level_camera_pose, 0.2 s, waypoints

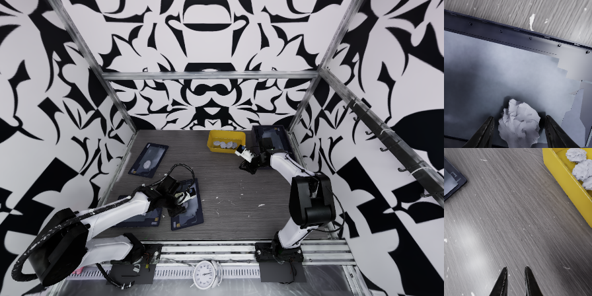R 112 700 427, -60 76 25, 50 12 86, 20. L -197 781 241, 29 95 13, 45 -1 -89, 57. Camera 801, 0 78 62, 100 -1 0
R528675357440576525550512586020 L451695310529595513545499411057

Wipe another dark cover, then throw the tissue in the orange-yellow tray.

L451695311529595513545499411056
